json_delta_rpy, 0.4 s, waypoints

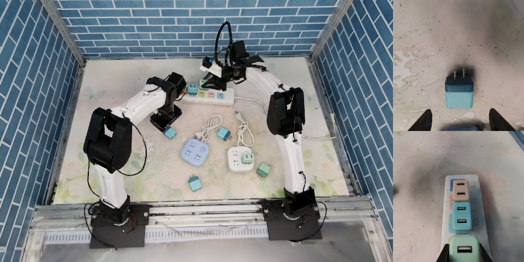R 512 -17 102, 10 81 -57, 99 -13 -1, 26. L 331 142 76, 6 6 -100, 74 -67 0, 59. Camera -131 50 901, 46 -3 -89, -3 -100 1

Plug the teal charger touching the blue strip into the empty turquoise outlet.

{"right": {"position": {"x": 0.5, "y": 4.1, "z": -4.6}, "rotation": {"roll": -0.1, "pitch": -0.3, "yaw": 0.0}, "grip": 0.00}, "left": {"position": {"x": 1.3, "y": 3.8, "z": -21.7}, "rotation": {"roll": 0.0, "pitch": 0.3, "yaw": -0.1}}}
